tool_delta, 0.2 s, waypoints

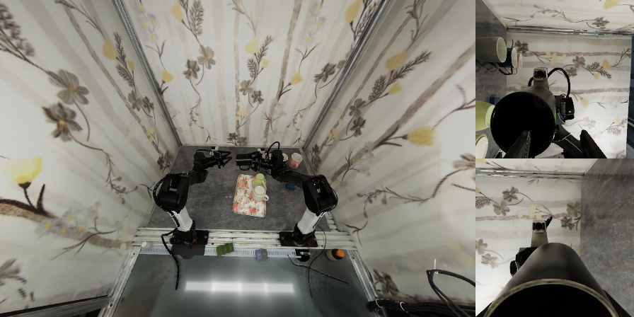R 74 647 546, -94 10 33, 10 99 -1, 80. L -42 619 553, 92 -8 38, -9 -100 2, 43. Camera 877, 1 76 65, 100 -2 0

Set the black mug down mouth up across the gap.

R499504500499499501459 L502498507500499500499
